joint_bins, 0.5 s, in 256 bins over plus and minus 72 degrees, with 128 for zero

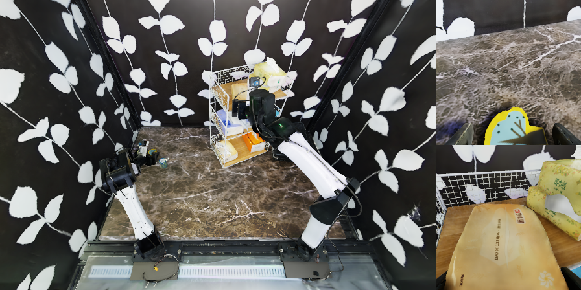R joints 40 103 117 -29 32 7, 453 -58 444, 97 9 -22, 9 -100 2, 95. L joints 27 134 69 32 43 23, 518 449 16, 87 -31 -39, -33 -94 1, 74. Camera -128 66 870, 64 -1 -77, 0 -100 1

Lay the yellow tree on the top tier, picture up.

128 128 128 129 128 128 142 128 128 128 128 128 128 88
